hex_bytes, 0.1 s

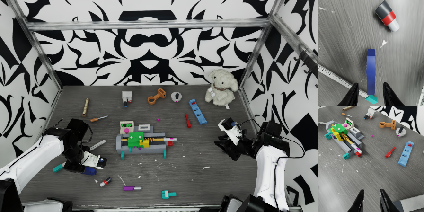R 240 668 376, -59 59 55, 67 -1 74, 23. L -320 779 318, 0 100 1, -15 1 -99, 34. Camera 861, 0 77 64, 100 0 0

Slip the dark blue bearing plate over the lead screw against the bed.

800800800800800800BE27FD7F88608058077F69F4
